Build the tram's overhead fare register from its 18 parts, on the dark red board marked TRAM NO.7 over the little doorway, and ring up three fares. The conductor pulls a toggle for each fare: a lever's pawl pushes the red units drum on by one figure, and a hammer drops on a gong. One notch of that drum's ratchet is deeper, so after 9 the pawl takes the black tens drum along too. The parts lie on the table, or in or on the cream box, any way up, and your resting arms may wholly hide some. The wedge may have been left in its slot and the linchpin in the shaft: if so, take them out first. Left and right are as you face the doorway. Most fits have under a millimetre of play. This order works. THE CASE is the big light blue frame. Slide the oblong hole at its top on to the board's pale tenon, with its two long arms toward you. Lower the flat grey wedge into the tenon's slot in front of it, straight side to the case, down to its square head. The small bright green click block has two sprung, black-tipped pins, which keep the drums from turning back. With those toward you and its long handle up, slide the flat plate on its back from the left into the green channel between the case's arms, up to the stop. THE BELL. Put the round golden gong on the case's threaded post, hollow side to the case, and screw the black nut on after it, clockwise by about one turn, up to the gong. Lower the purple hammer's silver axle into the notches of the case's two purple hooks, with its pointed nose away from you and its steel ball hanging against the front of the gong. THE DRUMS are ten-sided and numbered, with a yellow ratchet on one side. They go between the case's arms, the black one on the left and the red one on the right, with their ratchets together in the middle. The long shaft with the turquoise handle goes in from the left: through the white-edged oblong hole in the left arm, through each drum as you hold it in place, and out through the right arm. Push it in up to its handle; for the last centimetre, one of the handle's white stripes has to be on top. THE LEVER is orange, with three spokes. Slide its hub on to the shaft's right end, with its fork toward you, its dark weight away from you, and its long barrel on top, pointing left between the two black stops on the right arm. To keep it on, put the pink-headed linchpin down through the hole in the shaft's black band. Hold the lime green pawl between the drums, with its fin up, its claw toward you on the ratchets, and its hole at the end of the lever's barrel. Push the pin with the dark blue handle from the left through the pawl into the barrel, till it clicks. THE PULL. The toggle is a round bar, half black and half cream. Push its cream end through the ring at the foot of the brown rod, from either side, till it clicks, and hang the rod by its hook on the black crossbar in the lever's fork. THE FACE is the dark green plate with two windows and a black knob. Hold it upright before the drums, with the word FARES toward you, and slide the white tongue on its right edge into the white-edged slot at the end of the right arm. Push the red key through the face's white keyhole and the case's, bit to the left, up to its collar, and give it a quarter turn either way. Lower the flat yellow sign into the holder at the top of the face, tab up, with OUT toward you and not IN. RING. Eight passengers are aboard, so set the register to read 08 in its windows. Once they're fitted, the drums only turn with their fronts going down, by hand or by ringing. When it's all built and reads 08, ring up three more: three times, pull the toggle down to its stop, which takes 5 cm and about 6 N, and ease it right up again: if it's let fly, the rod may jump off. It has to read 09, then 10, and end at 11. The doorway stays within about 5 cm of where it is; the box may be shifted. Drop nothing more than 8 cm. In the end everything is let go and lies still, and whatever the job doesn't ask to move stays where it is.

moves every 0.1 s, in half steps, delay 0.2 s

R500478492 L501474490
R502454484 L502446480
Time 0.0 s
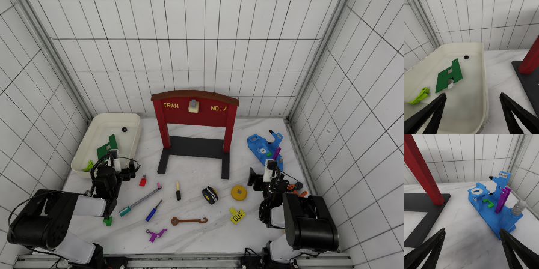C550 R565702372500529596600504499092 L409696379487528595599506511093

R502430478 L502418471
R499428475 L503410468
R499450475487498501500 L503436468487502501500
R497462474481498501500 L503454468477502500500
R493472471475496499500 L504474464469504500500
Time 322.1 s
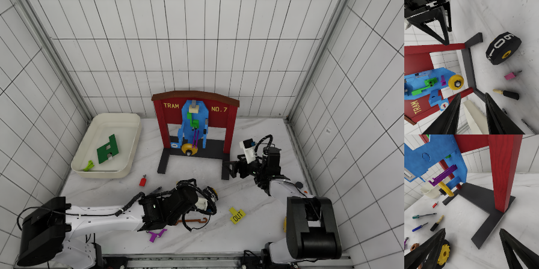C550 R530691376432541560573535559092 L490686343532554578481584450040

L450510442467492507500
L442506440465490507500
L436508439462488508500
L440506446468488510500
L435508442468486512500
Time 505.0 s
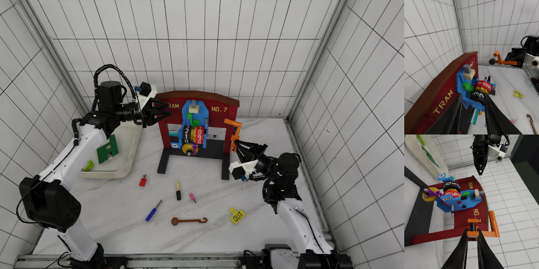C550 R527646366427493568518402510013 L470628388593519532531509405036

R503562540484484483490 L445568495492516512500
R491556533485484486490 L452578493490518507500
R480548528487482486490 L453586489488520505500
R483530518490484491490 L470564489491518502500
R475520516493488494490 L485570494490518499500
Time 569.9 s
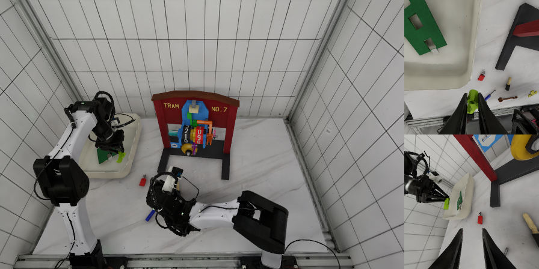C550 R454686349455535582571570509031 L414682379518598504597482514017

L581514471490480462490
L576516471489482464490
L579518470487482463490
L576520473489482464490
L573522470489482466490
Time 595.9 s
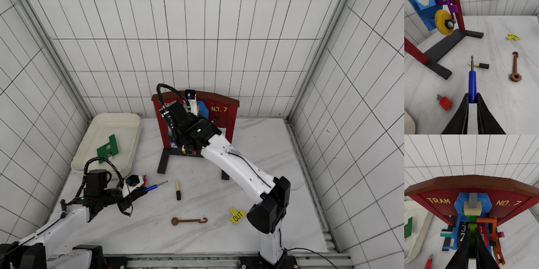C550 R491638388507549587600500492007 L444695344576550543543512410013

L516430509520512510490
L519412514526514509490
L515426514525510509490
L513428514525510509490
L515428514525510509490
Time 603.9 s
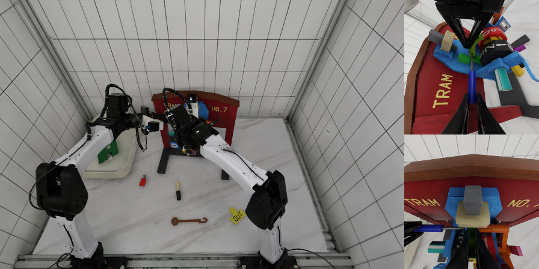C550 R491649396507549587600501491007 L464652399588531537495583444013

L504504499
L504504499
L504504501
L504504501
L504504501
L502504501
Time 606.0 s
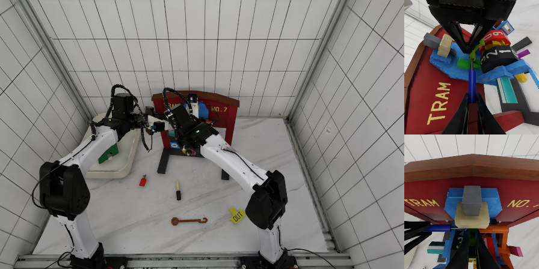C550 R491649396508549587600501490007 L468653399587531538495582443013

L505500497
L507500498
L509500496
L509500496
L509500496
L509500496
L509500496
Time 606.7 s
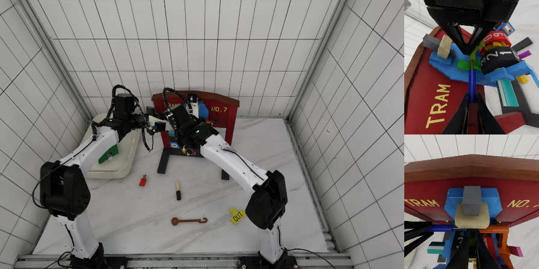C550 R491649396508549587600501490007 L469653399587531538495582444013

L511500497
L511500497
L511500497
L507500498
L505500497
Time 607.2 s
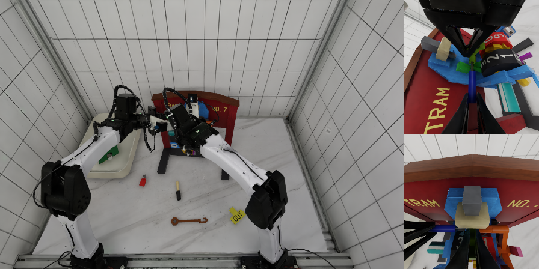C550 R491649396508549587600501490007 L471653399587531538495582444013

L505500497
L505500497
L505500497
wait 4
L503500497
L505500497
L505500497
L507500498
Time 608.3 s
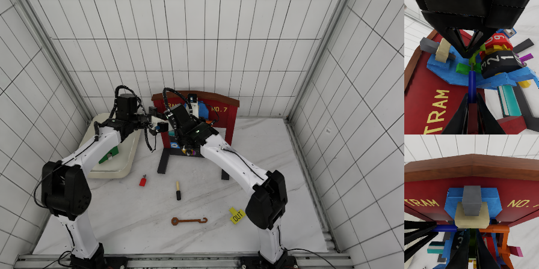C550 R491649396508549587600501490007 L472653399588530537495582444013

L507500498
L505500497
L504500499
L501498498
hold
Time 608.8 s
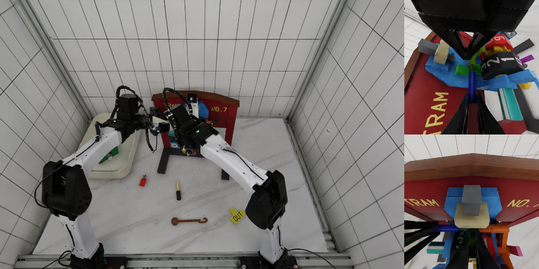C550 R491649396508549587600501490007 L473653399588531537495583444013

R500500500500500500529
R500500500500500500529
R500500500500500500521
hold
hold
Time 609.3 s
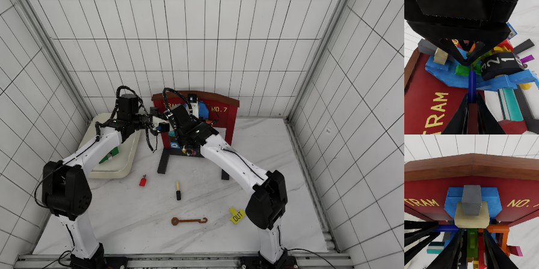C550 R491649396508549587600501490034 L473653399588530537495583444013

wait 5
R497492489
R493484479
R494474469
R494464461
R503446451505502504500
R515436446505504504500
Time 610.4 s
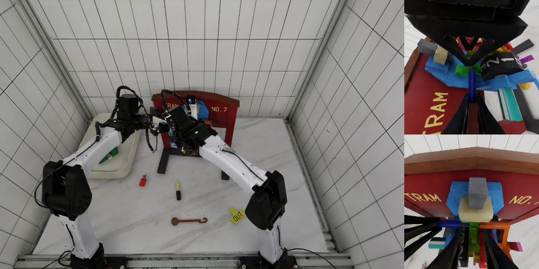C550 R490650394507551586600500492034 L473653399588531537495582443013

R536414437507504506500
R554394432508506508500
R568398442510506509500
R571416455509506507500
R565444468507506504500
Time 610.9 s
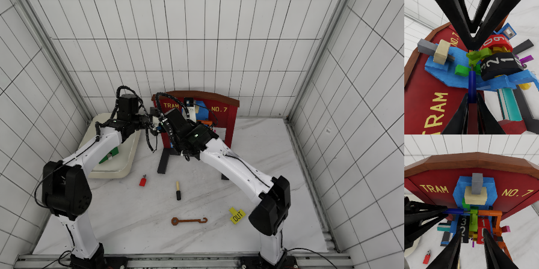C550 R491644385506552585600499493034 L473653399588531537495582443013

R555470476502506499500
R544484485
R537488487
R535488487
R535488485506502502500
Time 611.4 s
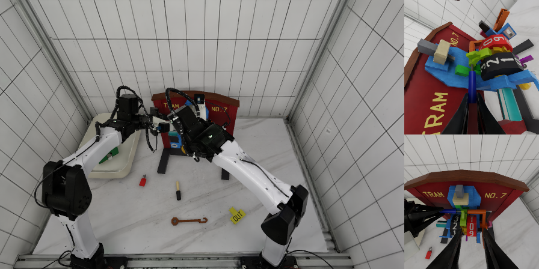C550 R497637380506551586600501492034 L473653399588531537495582443013

R535482487507502504500
R530476490509502507500
R523472492510502507500
R518470495509502507500
R516470496509500507500
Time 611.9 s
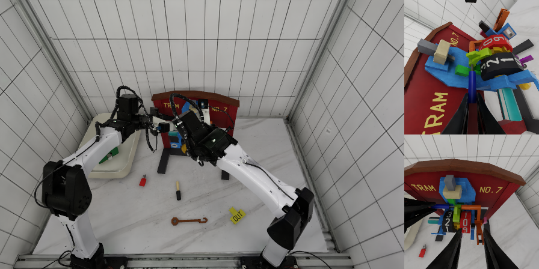C550 R501641378508552585600498491034 L473653399588531537495582443013

R513468497509500507500
R514468496509500507500
R514468496507500506500
R514468496507500506500
R512472495507500504500
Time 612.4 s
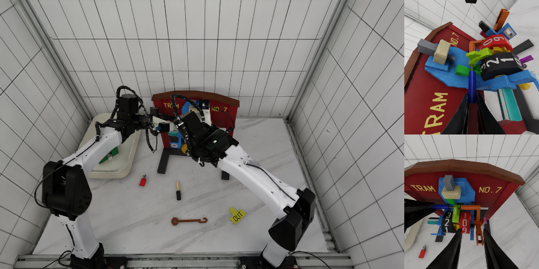C550 R502642378508552585600499491034 L473653399588531537495582443013

R507480498
R501494498
R498504501
R498510501
R499508502
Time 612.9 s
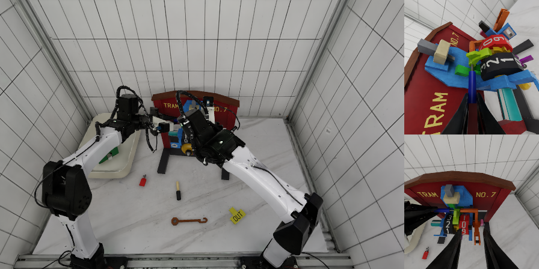C550 R503637378506548587600503491034 L473653399588531537495582443013

R498508501
R499506502
R499504502
R498504501
R499504502
R498504501
R499504502
L512498495501504498490
L522496487501508498490
L532496482501510496490
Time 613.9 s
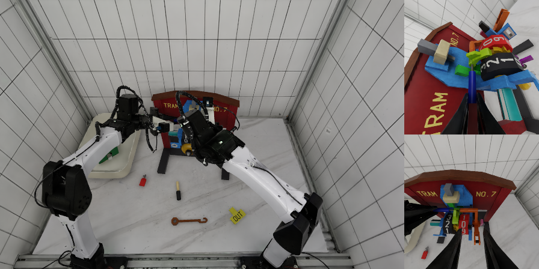C550 R503637378507549587600502491034 L473653399588531537495582443013

L541496478501512496490
L536498481501510496490
L531502486499508498490
L528504487499506498490
L528504489
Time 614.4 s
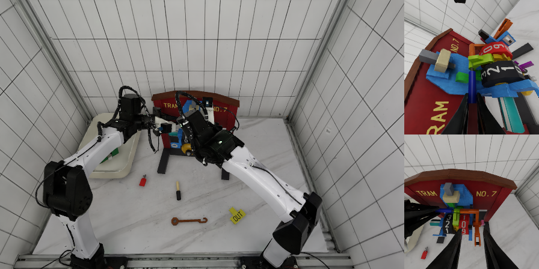C550 R503638378507549587600502491034 L476652397589529534494583445013

L528506489
L530506490
L529508492
L531508492
L531508492
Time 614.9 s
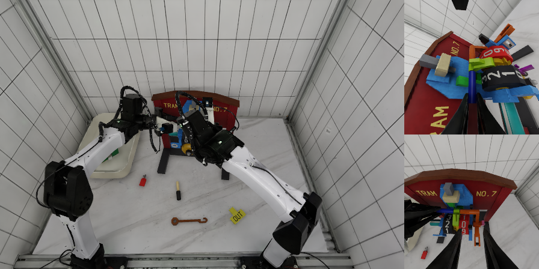C550 R503638378507549587600501491034 L478651396590529534494583445013

L529508493
L521508498498502501490
L516510502498500501490
L511510505499498502490
L508512508499496502490
L503512513499494502490
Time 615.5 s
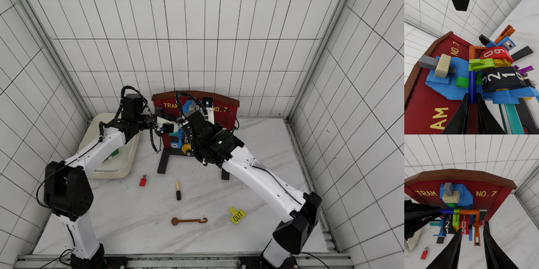C550 R503638378507549587600501491034 L478651396590529534494583444013

L500514516499492504490
L500514516499492504490
L500514515499492502490
L502514515499492502490
L502514515501492502490
L500512515501492502490
L500512515501494502490
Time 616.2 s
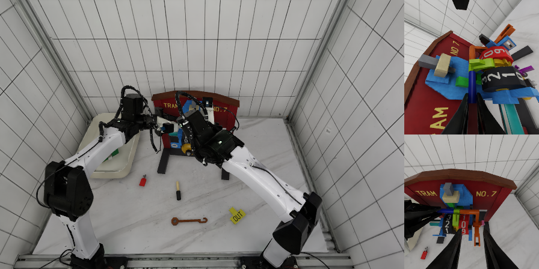C550 R503638378507549587600501491034 L478651396589529534494582444013

L501512513
L501512511
L500508508
L501506504
L499504502
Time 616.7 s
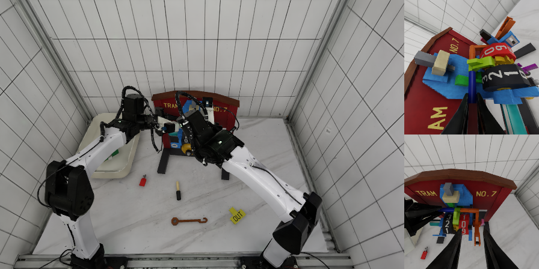C550 R503638378507549587600501491034 L478652398588530536495583444013

hold
hold
hold
L500502500498500499521
L500502500498500499521
L501502498498500499517
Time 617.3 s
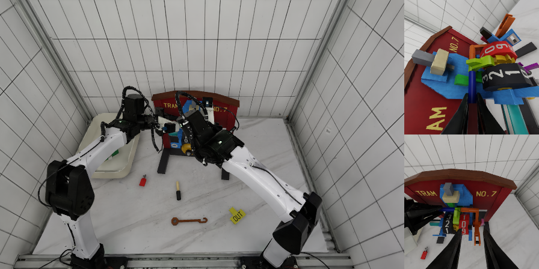C550 R503638378507549587600501491034 L478653398588530537495583444014

L499506498
L499508496
L499508496
L499508496
L499508498
L499508498
L499508498
L499506498
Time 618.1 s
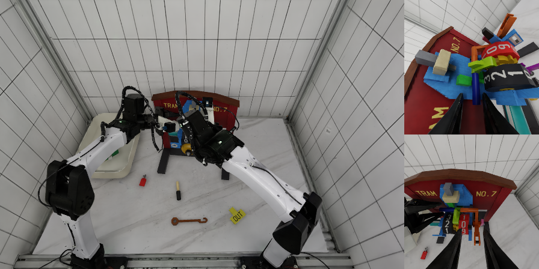C550 R503638378507549587600501491034 L478652399588529537496583445032

L499504498
hold
hold
hold
hold
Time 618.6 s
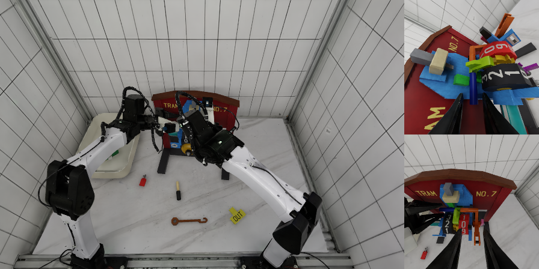C550 R503638378507549587600501491034 L478653398588530537495582443032

R497500497501500504500 L487492496
R495500495504500507500 L475486491499498502500
R494502490507500510500 L467480485
R496496486513500514500 L455472483
R498482479519502522500 L449448473
R497468472524502527500 L451430466506500502500
R495468465526502532500 L467416447503502505500
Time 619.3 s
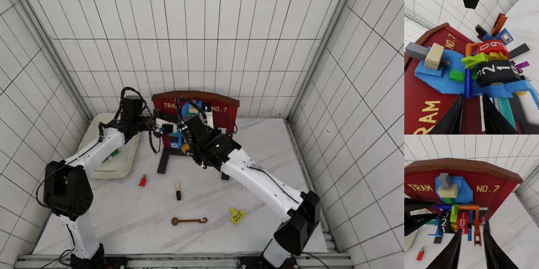C550 R503644378508549587600500491034 L475655397588533536495580440032

R496474463528502535500 L481410434498504508500
R496478470526502532500 L491412437498504508500
R495484465527504537500 L496426424493504510500
R497488460528504541500 L499446413485504517500
R497490458527504539500 L501462415484502519500
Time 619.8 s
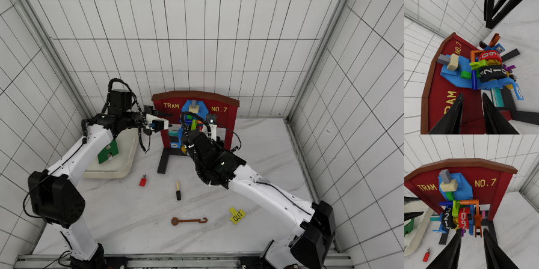C550 R504646372503540592599512491034 L470643389587536534492577437032

R502492457526504540500 L506490419481502522500
R504492457527504543500 L507518421480500526500
R506498456526504542500 L510532428480500528500
R508502455523502544500 L511546437482500528500
R511504453523502546500 L509558446484500527500
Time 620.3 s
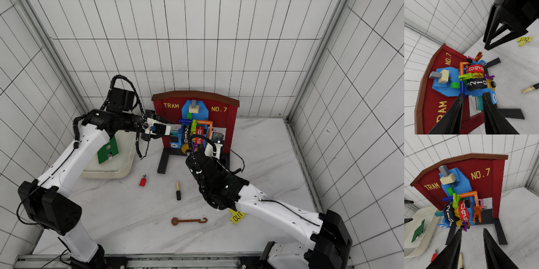C550 R504653364499529596596527492034 L473642375584549524482566427032

R514512450523502546500 L508568450486500527500
R510498463518502538500 L501548465492498523500
R512502464518502540500 L502544469494500521500
R519508462519502543500 L503546468496500522500
R524526451517502544500 L505564460491502525500
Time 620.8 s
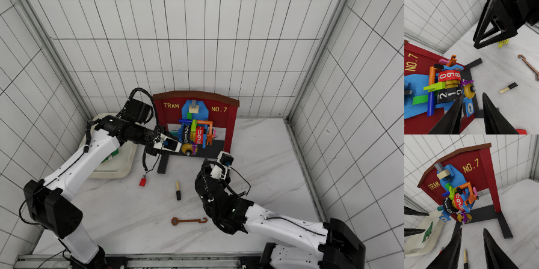C550 R507661355496520598590543495034 L478654365576564513471551419032

R527524454515502544500 L505572454491502526500
R523512461515502544500 L502566455492502527500
R527510464515502544500 L500568456492502527500
R515500475511500534500 L495542472498500520500
R514496481508500529500 L492544471498500520500
